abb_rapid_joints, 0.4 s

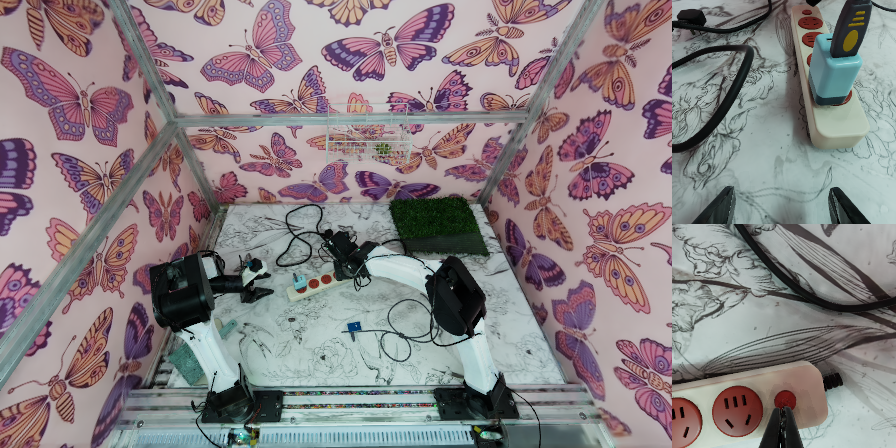R joints 46 123 94 -38 16 31, 382 19 55, 45 7 -89, 19 -98 2, 0. L joints 22 116 62 -43 59 97, 343 285 37, 27 -82 -50, -95 -31 -1, 57. Camera -121 60 871, 66 0 -75, -1 -100 0
T_ROB_R: MoveAbsJ [46.0,123.3,93.9,-38.2,16.4,30.9], vmax, fine, tool0;
T_ROB_R: g_MoveTo 0.0;
T_ROB_L: MoveAbsJ [21.8,115.8,62.0,-42.5,59.4,97.5], vmax, fine, tool0;
T_ROB_L: g_MoveTo 57.4;

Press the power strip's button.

T_ROB_R: MoveAbsJ [45.7,121.8,91.8,-34.6,16.2,30.0], vmax, fine, tool0;
T_ROB_L: g_MoveTo 57.6;
